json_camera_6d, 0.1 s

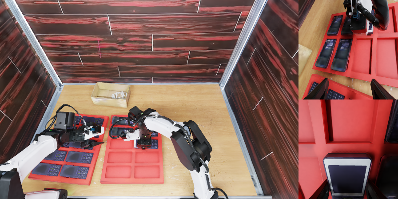R -29 229 896, -9 65 76, 0 -76 65, 53. L -238 176 834, 71 14 69, 17 91 -37, 65. Camera 879, -1 -63 -77
{"right": {"position": [-0.029, 0.229, 0.896], "rotation": [-0.996, -0.059, -0.065, 0.003, -0.762, 0.648], "gripper": 0.053}, "left": {"position": [-0.238, 0.176, 0.834], "rotation": [0.679, -0.381, -0.627, 0.171, 0.913, -0.370], "gripper": 0.065}}

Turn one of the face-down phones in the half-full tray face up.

{"right": {"position": [-0.032, 0.226, 0.897], "rotation": [-0.996, -0.060, -0.069, 0.002, -0.765, 0.644], "gripper": 0.013}, "left": {"position": [-0.238, 0.176, 0.834], "rotation": [0.679, -0.381, -0.627, 0.171, 0.913, -0.370], "gripper": 0.064}}
